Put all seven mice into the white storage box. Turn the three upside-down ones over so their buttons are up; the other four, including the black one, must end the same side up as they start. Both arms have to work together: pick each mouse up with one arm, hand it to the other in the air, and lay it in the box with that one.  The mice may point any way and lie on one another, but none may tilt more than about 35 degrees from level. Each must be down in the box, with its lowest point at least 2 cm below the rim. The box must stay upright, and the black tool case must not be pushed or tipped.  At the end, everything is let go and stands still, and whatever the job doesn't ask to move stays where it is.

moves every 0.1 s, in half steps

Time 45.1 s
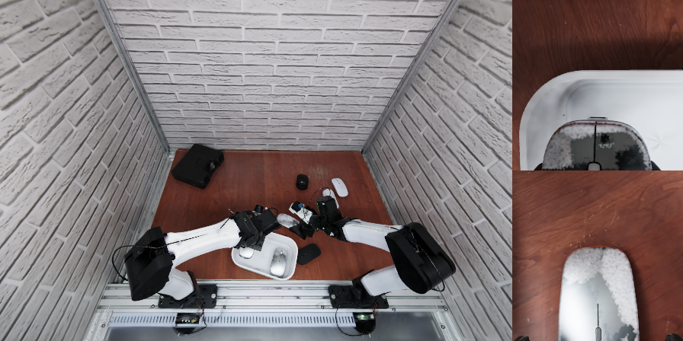C551 R543709352438569537550500586079 L497697327502594534596507473056

L494502497
L494502499
L496502498
L496502498
hold
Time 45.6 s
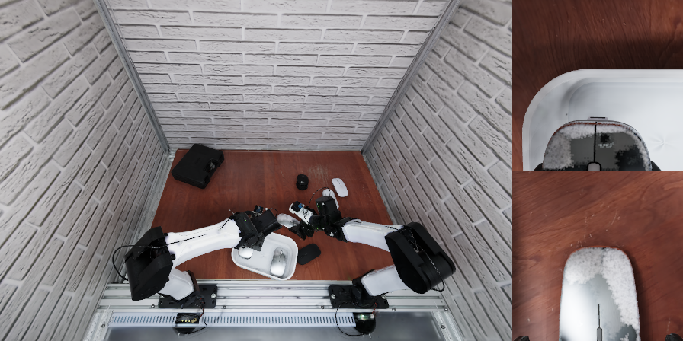C551 R543709352438569536550500587079 L496697327501594534596509474056

hold
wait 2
R502504502 L504520502
R503508506 L509538505
R503518506 L511556507
R504522504 L515556510
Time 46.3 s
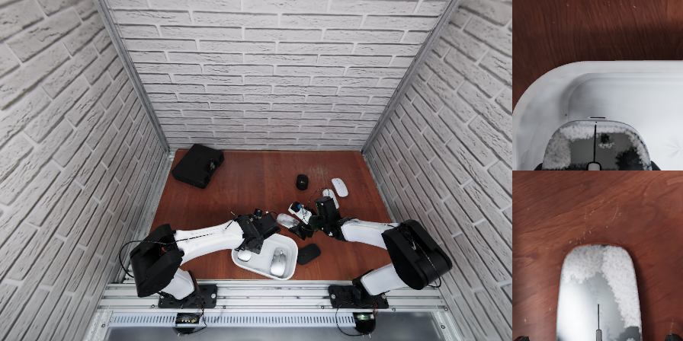C551 R543711352438570536550500587079 L495704326497595531596512473056

R502516504 L519534512505502493490
R502512502 L520526514505502491490
R499508506 L520522514505502491490
R502510504 L517526512505502493490
R502510502 L515524510503502494490
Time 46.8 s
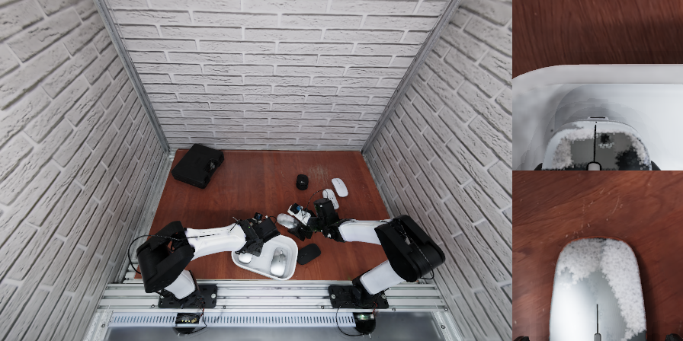C551 R543715353438570536550500587079 L495711326498595532596511473056

R504510502 L515518510505502494490
R502508502 L515514512505502493490
R502510502 L513514510505502494490
R502508500 L511512509503502494490
R504508500 L511512509
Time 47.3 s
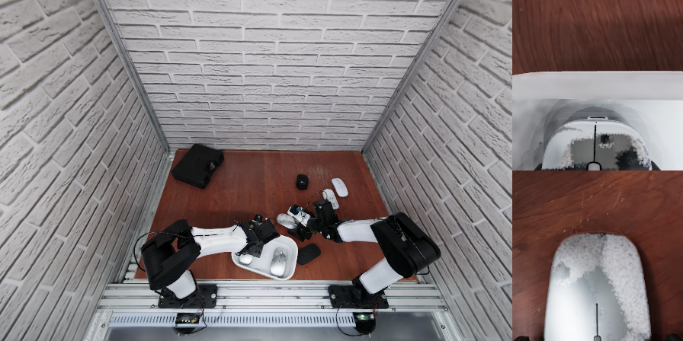C551 R543717353438570536550499587079 L496715327499595532596510473056

R504510502 L511512509
R502506502 L511508507
R502504500 L511504507
L509502507
L507502505
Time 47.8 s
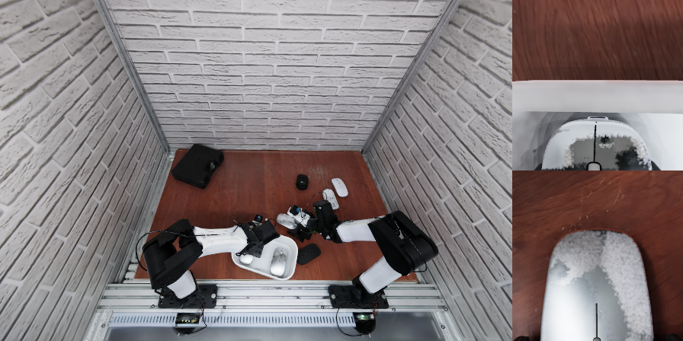C551 R543718353438570536550499587079 L496716327499594533596510473056

L507502505
L506502505
L506502505
L506502501
L504502500
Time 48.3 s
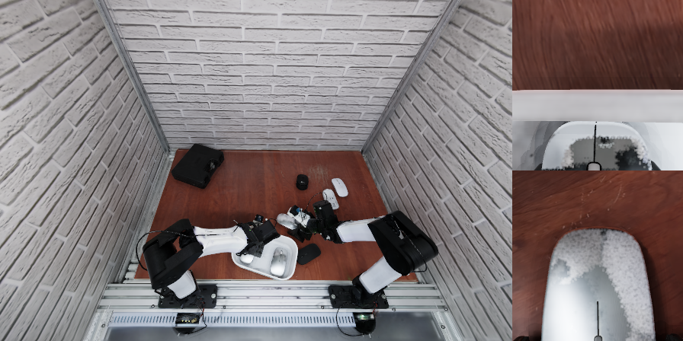C551 R543718353438570536550499587079 L497716327500594534596509473056

hold
hold
hold
hold
hold
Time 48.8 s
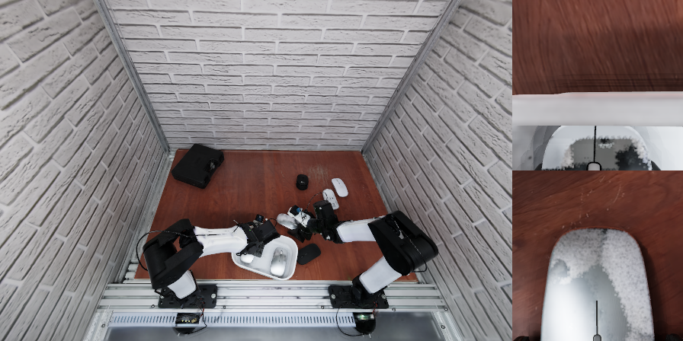C551 R543718353438570536550499587079 L497716328501594534596509472056

hold
R500498500500498500462 L500502498498498500514
R500498502500498500462 L500500498498498500507
R500500502500498500479 L500500498500498500505
R498500500500498500487
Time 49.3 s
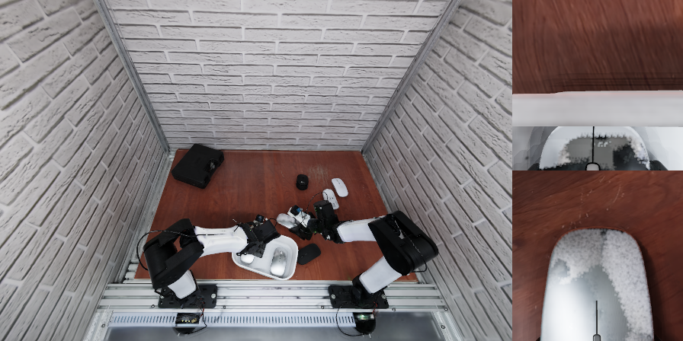C551 R543718353438569536549499587055 L498716327502594533596508472063

R498500500500500500487
R498500500500500500487
hold
L496478500
L496456502
R498484500 L498426502500496500500
R500470500 L503398506503494494500
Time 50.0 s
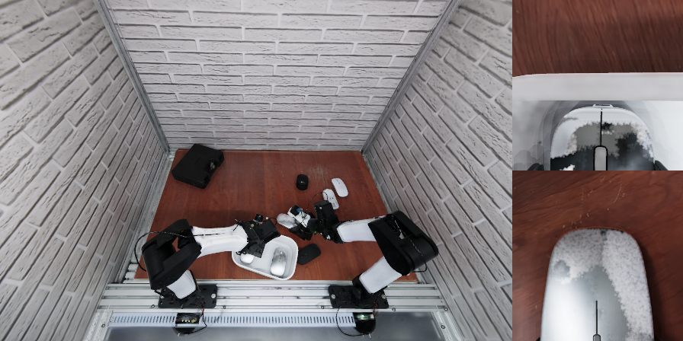C551 R544718352438570535549500587055 L497712327499595532596510473063

R500464502 L507398507505494493500
R496432504 L499406508501480488500
R492406503 L491414509496468485500
R486400496513510506490 L494418521494458481500
R481410490521518508490 L500416536495452477500
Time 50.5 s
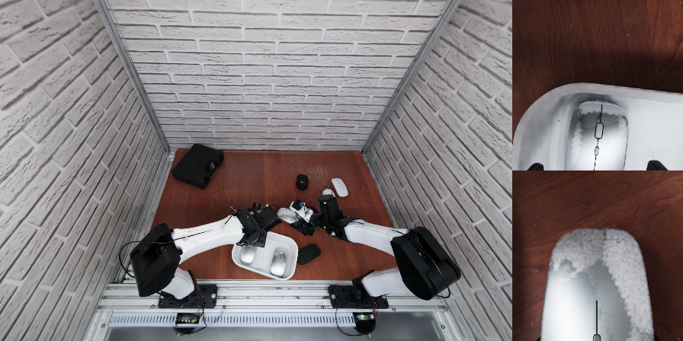C551 R542703352436566540550496587055 L498697330502595531599502488063

R474442479525528511490 L507420541495452477500
R476462479527536513490 L511426542495452477500
R475464491532542516490 L518434540492452479516
R471450507540548521490 L520440539490452481516
R466438516545550525490 L522440537490452479509
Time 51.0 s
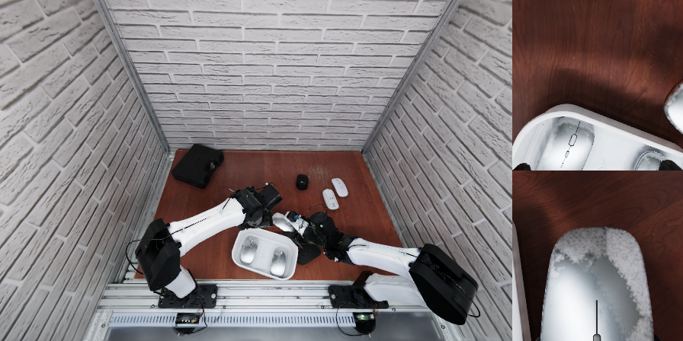C551 R534700342439558554559487580055 L502684340506595530598489518078

R466432518549554530490 L524440537490452479500
R469432523549556532490 L526440533490454481500
R475434525546554534490 L527442531492460483500
R490434531539548531490 L518458520493470487500
R496430534537544532490 L513466514495480493500
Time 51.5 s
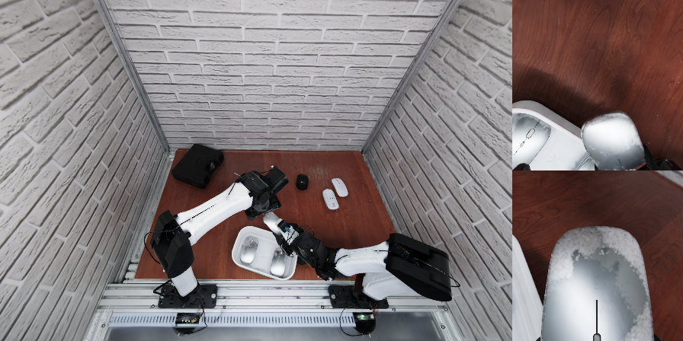C551 R525697341447539575573476564055 L509674347509596528589480541078

R496430532533540530490 L513470512496488496500
R493438525529534528490 L516468516498494498500
R491438523525530527490 L515470514
R491436523523526527490 L509474509
R490440521519522524490 L509482505
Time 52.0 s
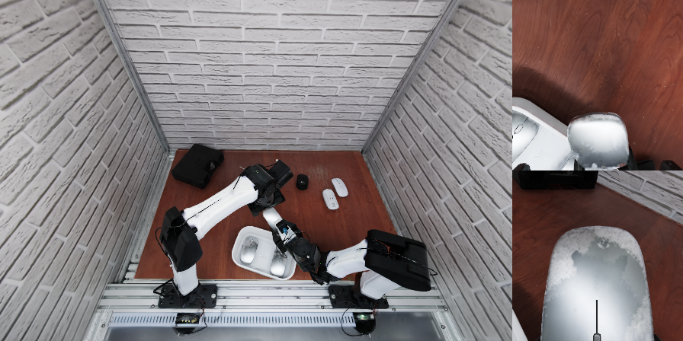C551 R523693343455525585582474551055 L512671350509596527587480544078

R492446519516518520490 L510486503
R492450519514516518490 L515488506
R490454519512514516490 L517488506
R492462515511512513490 L513486506
R497466512509510511490 L508486503
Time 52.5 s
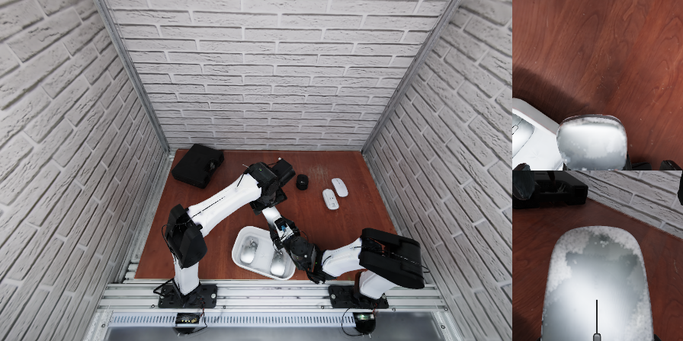C551 R521690345457520588585476547055 L513671351508596526587480545079

R499470508509510511490 L506484501
R501472508509510509490 L506486501
R499472508507510509490 L506484501
R499472506507508511490 L506486501
R499476506505506509490 L506488499
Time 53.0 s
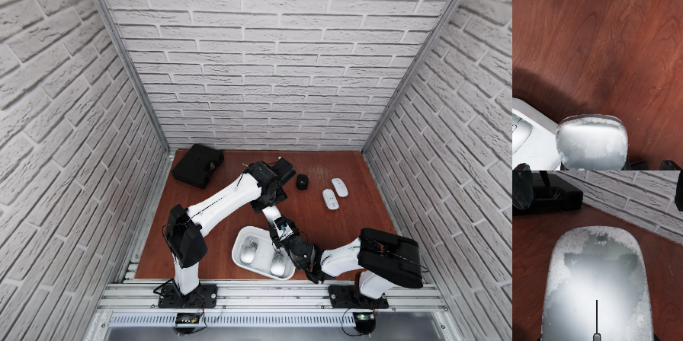C551 R521688346459517590587476544055 L514670351509596527587479545079

R502484504503504506490 L502494498
R502492502
R500494500
hold
hold
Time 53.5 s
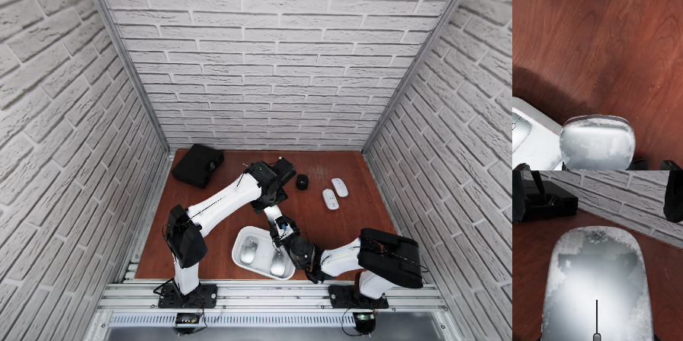C551 R521686346461515591588477542055 L514670351509596527587479545079

hold
L506514499
L510526497
L514538498
L510534499
L510530503
L509528505
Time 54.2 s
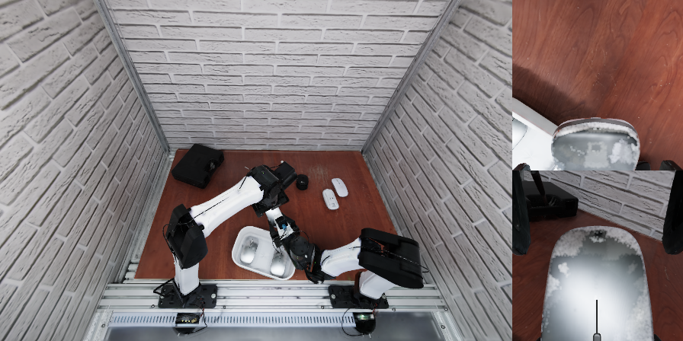C551 R521686346461515591588478542055 L516674350509596527587479545079

L508532503
L506532503
L506528503
L506528505
L506528503
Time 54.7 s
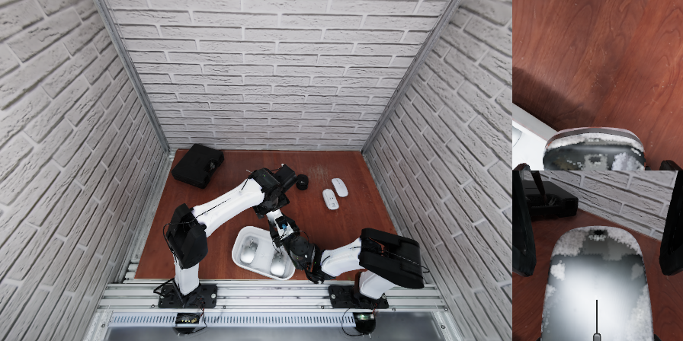C551 R521686346461515591588477542055 L517677350510596527587479545079

L504526502
L502522502
L502518502
L500516502
L500518502
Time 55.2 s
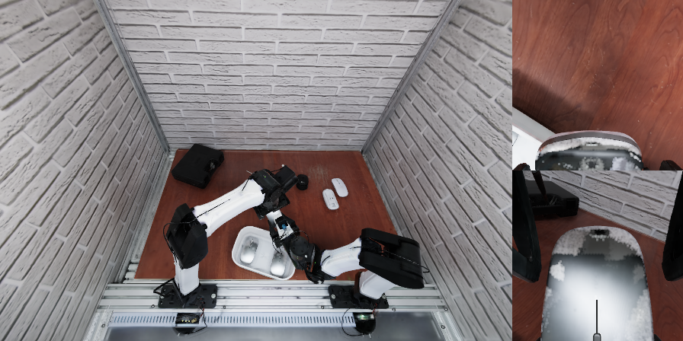C551 R521686346460515591588477542055 L517678351510596527587478545079

L500518502
L500516502
L500510502
hold
hold
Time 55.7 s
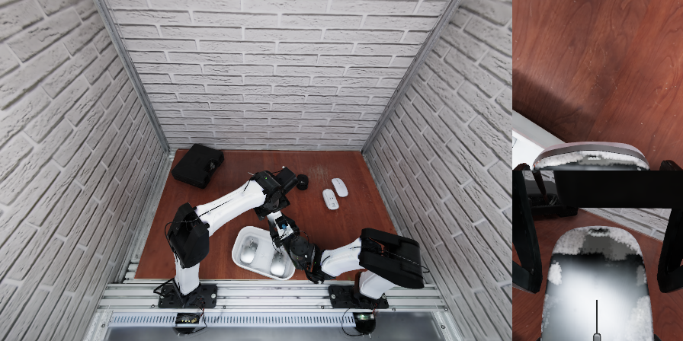C551 R521686346460515591588477542055 L517680351509596527587479545079

hold
hold
hold
hold
L498498498500500500462
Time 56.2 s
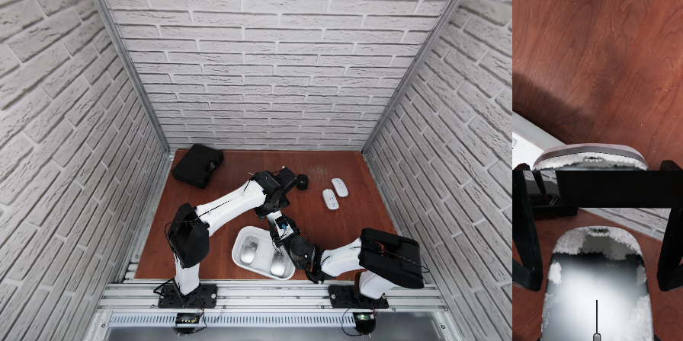C551 R521686346460515591588477542055 L517680351509596527587479545070

L498498498498500500462
L498498498498500498480
L500498498500500498485
L500498498500500498485
L500498498500500498485
R500500500500500500530
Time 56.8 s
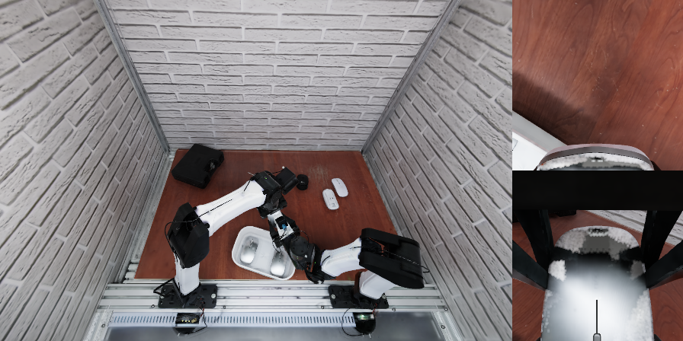C551 R521686346461515591588477542059 L517680351509596527587479545056

R500500500502500500530
R500500500502500500520 L500494500
L504490502
R502506500 L504490502
R502508500 L504490502
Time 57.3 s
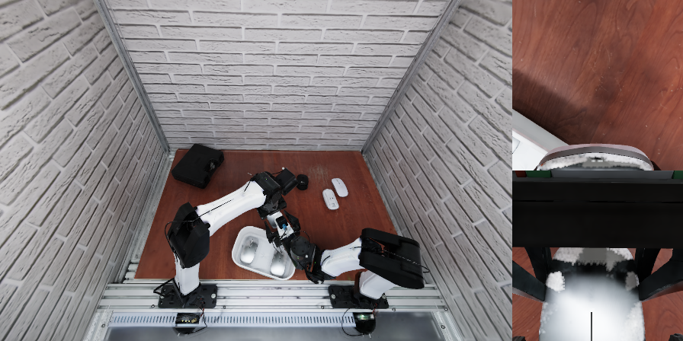C551 R521685346460514591588478542083 L517681350508596527587480545056

R508506485 L494490513
R516504468 L485490522
R531500455 L469488525
R552498454496506498500 L453486525
R567496474494512497500 L447488502500506500490
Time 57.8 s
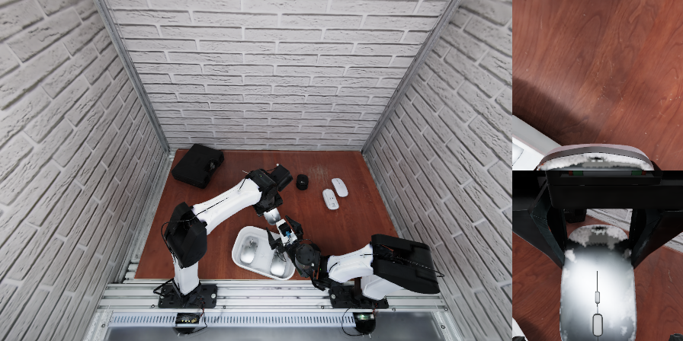C551 R523682338457512589587479545083 L512680353509596527586479547056

R577498493490516497500 L452492478498510502490
R581506517487522494500 L470498466492522503490
R579514529483522492500 L480504465487530507490
R576524543481524492500 L486508466483536510490
R571528548479522490500 L482512464481538512490
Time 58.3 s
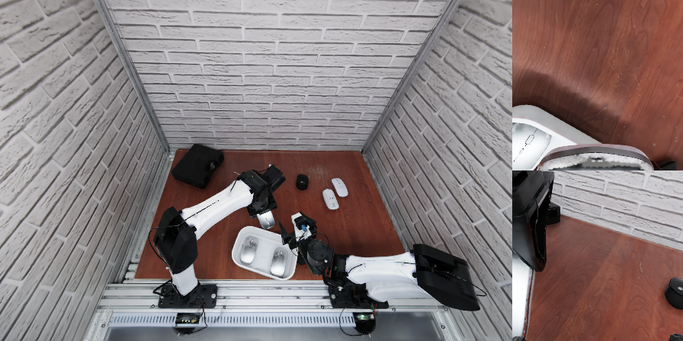C551 R535677342467515593592485535083 L508679348511597522591482537056

R559530551479520492500 L484512464478538514490
R548522552478518495500 L488510466479538512490
R540516555480516500500 L490510467479538512490
R538512557480514502500 L494516469478538514490
R536514556479514504500 L494520467476538513490
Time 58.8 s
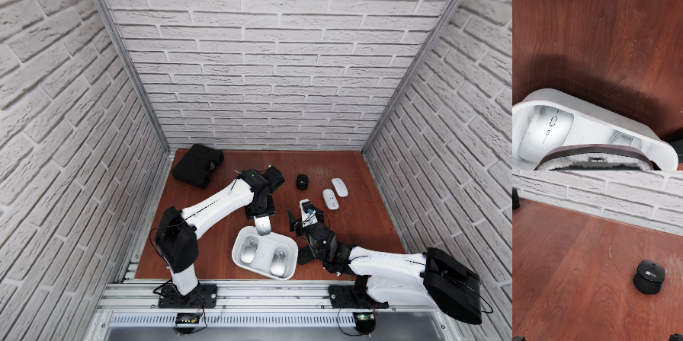C551 R545678354480525595596487524083 L507679342509599511598489518056

R532518556479514504500 L496520467476538513490
R528524558479514504500 L496518465476538513490
R528530558480516502500 L496516465478538514490
R527530560479516504500 L498518466478536514490
R527526560481516504500 L498518464476536513490
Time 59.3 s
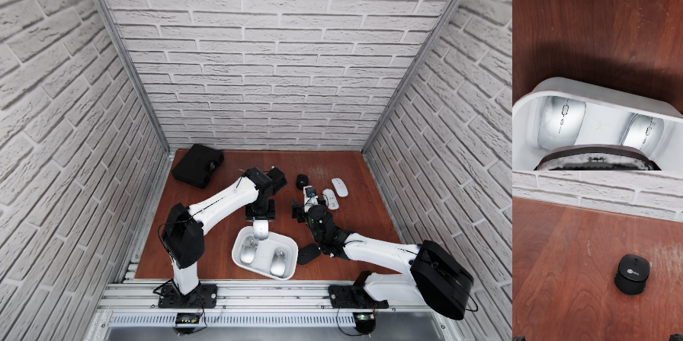C551 R551680366489533594599491514083 L507681339505600501600495500056

R527528562481516506500 L500516464476536513490
R525530561481518506500 L498516464476536513490
R525534559481518506500 L498516462478534514490
R525534559481518506500 L498518462478534514490
R526536557479518504500 L501520458481526512490
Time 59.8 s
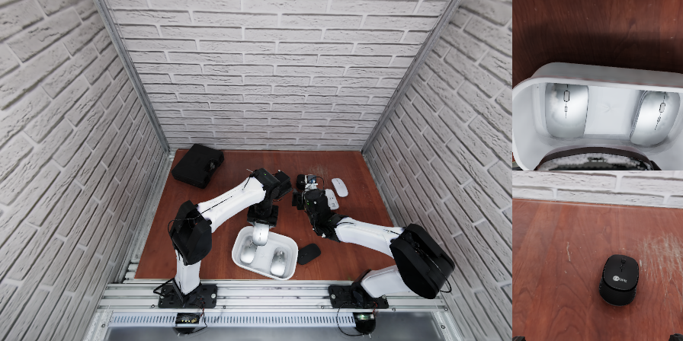C551 R555684379499541591600495504083 L508683334499600492598499482056

R525538559479520504500 L503520456483520508490
R524542557479520506500 L505522454485512506490
R526548555479520506500 L505526454487508509490
R528552554479522506500 L505528458489506507490
R528552554479522504500 L510528463491502505490
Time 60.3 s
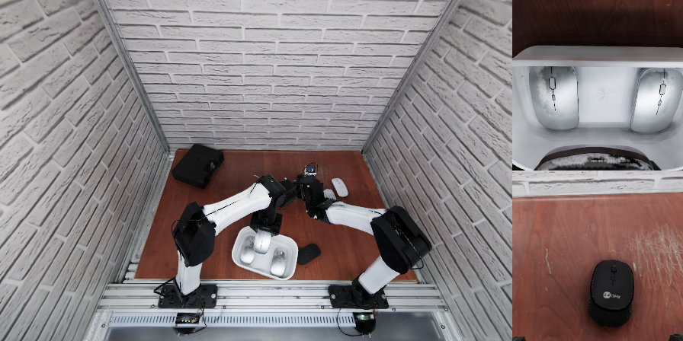C551 R557689392507548587600498493083 L510686328497599488597500475056

R526554551479522504500 L510528467493500505490
R527556549479522504500 L512526469494498503490
R527562545481518504500 L513526473494498503490
R526562539484516502500 L511526477494498503490
R523552525486512500500 L506520483496498504490
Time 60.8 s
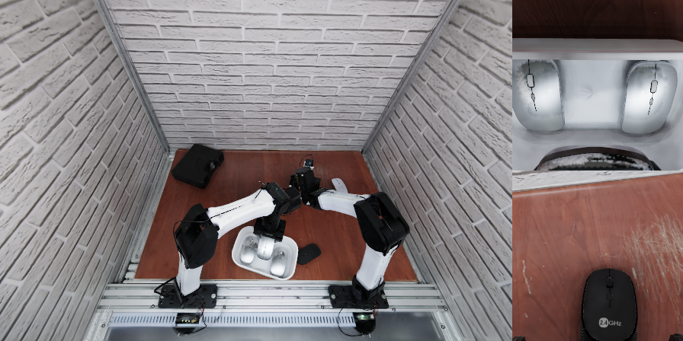C551 R559697403514555582599499484083 L513689324497599488597500474056

R520548520490510501500 L502522484493498505490
R518542518492508501500 L500520486493498505490
R518542518494506501500 L497520488493498505490
R518538518494506501500 L497520488493500507490
R517528514496506502500 L496518485493500507490
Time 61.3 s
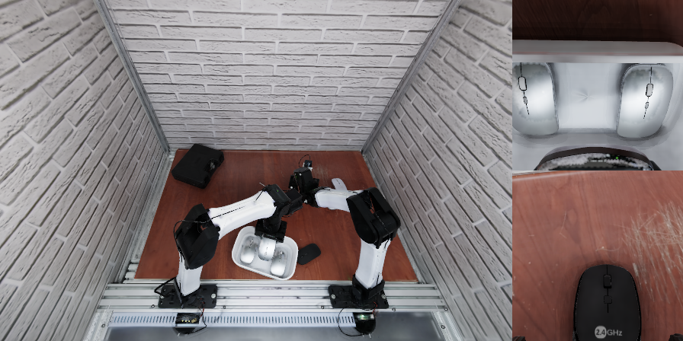C551 R560703405516558580598498482083 L514690323498599489597499475056

R513524514 L495518487493500507490
R513524512 L495520487493500507490
R515530510 L495522489491500507490
R515532508 L493522487491500509490
R517526508 L493522487491500509490
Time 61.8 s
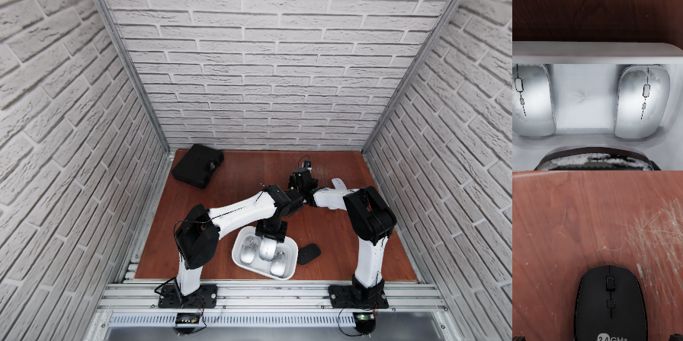C551 R560705407515558580598499482083 L515690323499599489597498475056

R515522506 L493522487491500509490
R516518504 L493522487491500509490
R516516504 L493522487491500509490
R516518502 L491522487491500509490
R516518502 L491518489493500507490
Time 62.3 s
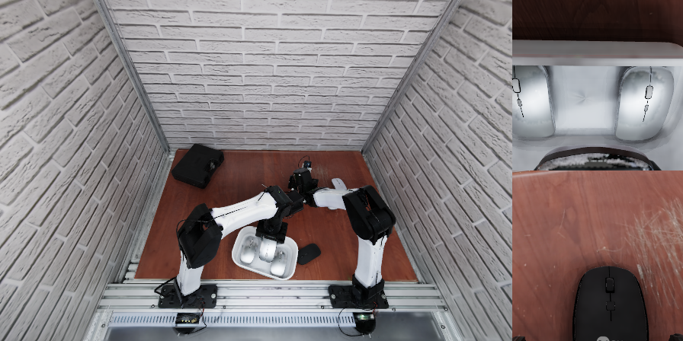C551 R560706407516558580598499481083 L515692323497599487597500475056

R514516502 L493510491495500506490
R508510501 L494502495
L496500496
L496498498
L496498498
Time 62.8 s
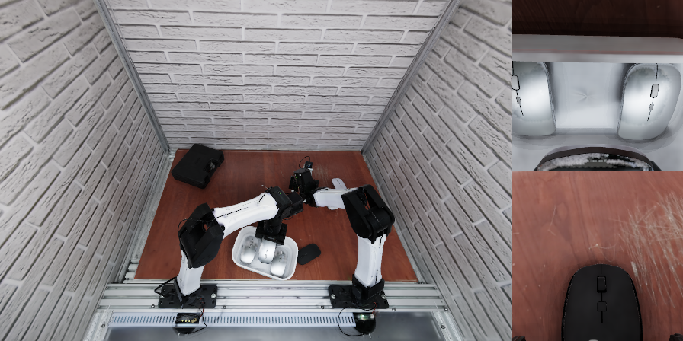C551 R562708408517558579598499480083 L514693322495599486597501475056

hold
hold
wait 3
R504504502 L498518498500504500490
R507508505 L494536495500506500490
R507518505 L494556495500506500490
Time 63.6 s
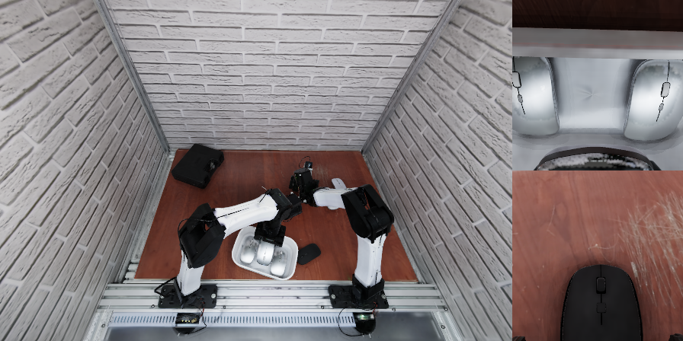C551 R562708408517559579598499479083 L512696320493598484597503475056

R506526503 L502560500502506496490
R502528502 L511562509505506493490
R500524502 L517560512505504493490
R500516502 L517544512505504493490
R500514500 L517538514505504493490
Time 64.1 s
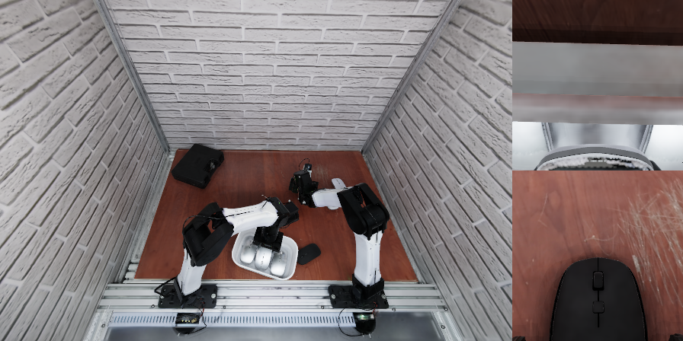C551 R562713408518559579598499479083 L512706320492598484597504475056

R502514498 L513534512505504493490
R502516496 L511536509505504493490
R502516496 L507532509505504494490
R503518494 L509526511503504494507
R505518493 L510522515503504494500
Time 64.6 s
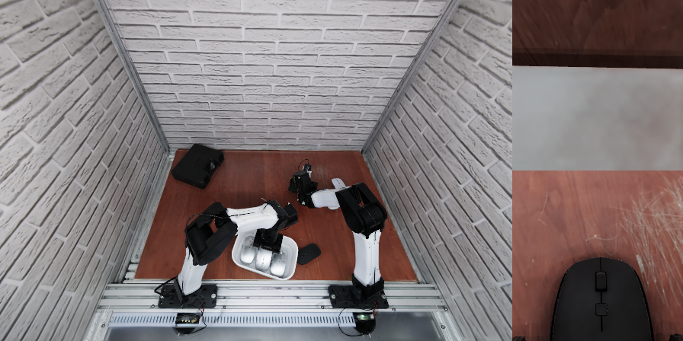C551 R562714409517559579598499479083 L512712320493599484597503474056

R505518493 L510522515503504494500
R505518493 L506520515502504496500
R505520493 L507520513502504496500
R505522491 L506524515502504496500
R505518491 L507522513502504496500
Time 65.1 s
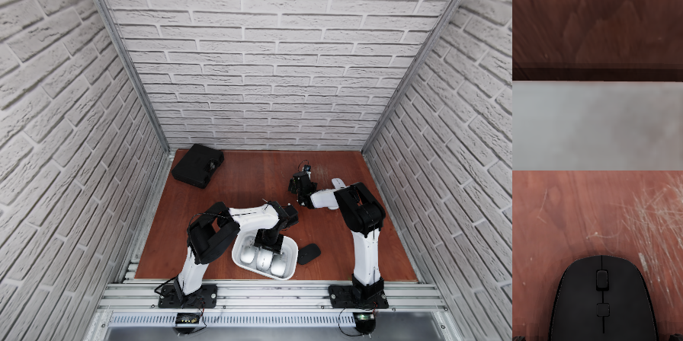C551 R562716409517558579598500479083 L513713320493599484596502474056

R505514491 L507520513502504496500
R505512491 L505516513504504496500
R505512491 L505514513504504496500
R505512491 L503514510
R505510493 L505514511
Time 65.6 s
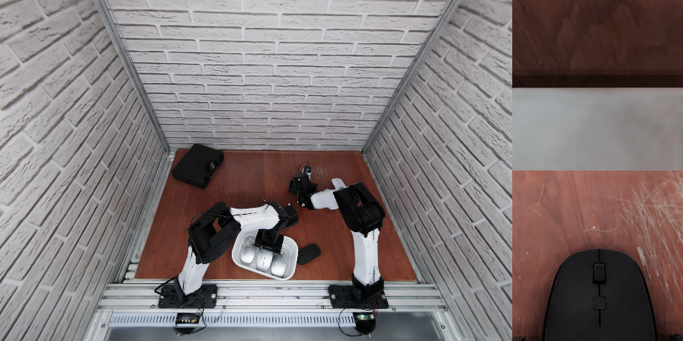C551 R563717408517559579598499479083 L514714321494599484596502473056

R502504496 L503512510
L501510508
L499508506
L499506506
L497504506
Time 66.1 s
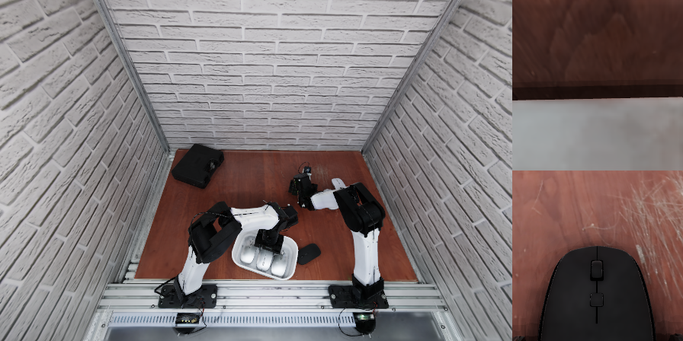C551 R563717408517559579598499480083 L514715321495599484596501472056

L498502504
L498500504
L498498504
L498498504
L498498504
R500500500500500500461 L498498504500500502514
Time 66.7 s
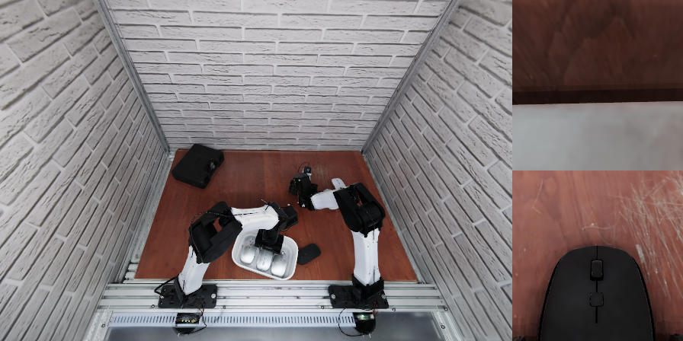C551 R563718408517559579598499480074 L514716321495599485596501472059

R500500500500500500461 L498498504502500502506
R500500500500500500480
R500500500500500500485 L502492496
R500500500500500500485 L500492496
R500500500500500500485 L500492496
L500492496
R500482500 L501472494
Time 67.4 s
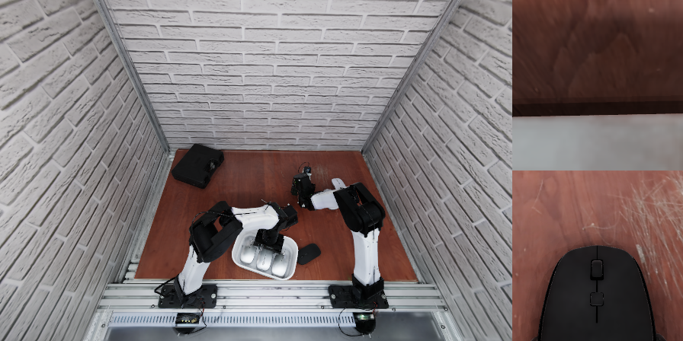C551 R563718408517559579598499480060 L514717322494599486596502472063

R500462500 L499452494
R494430497 L501420492498498496500
R488396497 L501392492499496494500
R483368492509492491490 L498382498504484482500
R479350492520486484490 L496386504507474473500
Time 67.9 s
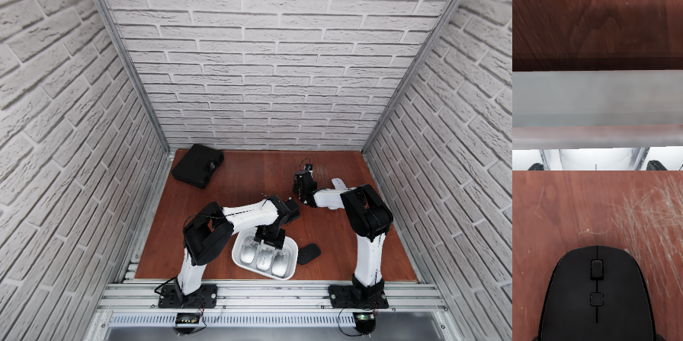C551 R563709406517560578598496481060 L514704323497599489596500473063

R478356477525478475490 L492410519506468468500
R484378462524474467490 L490436535504464466500
R491400455522472464490 L497458546504464464500
R494402461524474465490 L504464551504464462500
R494400463528474469490 L518456556509466457500
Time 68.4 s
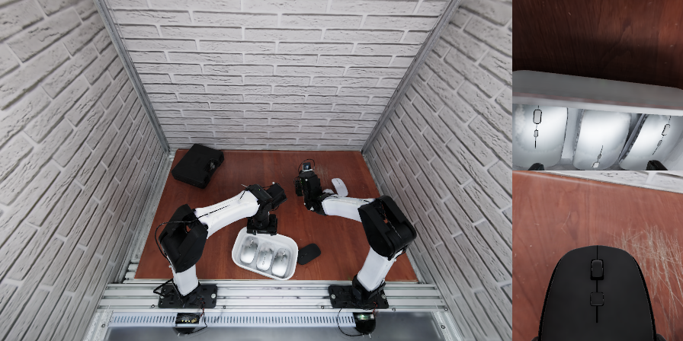C551 R562694397513551585597477499060 L510694332514599496599486495063

R490396463531474471490 L527448563511468453500
R489398456533474472490 L529446564514470451521
R487402454533474472490 L531446564514470451521
R485408452531474473490 L533446562514472449511
R484414450531476473490 L537442565514472449500
